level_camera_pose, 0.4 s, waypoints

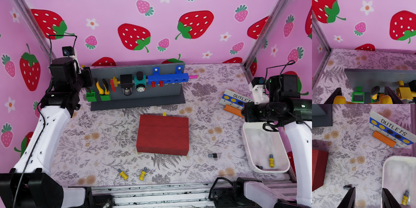R 350 610 364, -2 86 50, 100 0 5, 39. L -292 564 521, -13 45 88, 99 0 14, 56. Camera 874, 1 84 55, 100 -1 0
R588652341498586550600500505039 L427641380487545588599500514056

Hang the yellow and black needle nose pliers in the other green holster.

R588653341498587550600500505038 L421651388491542590599501510015
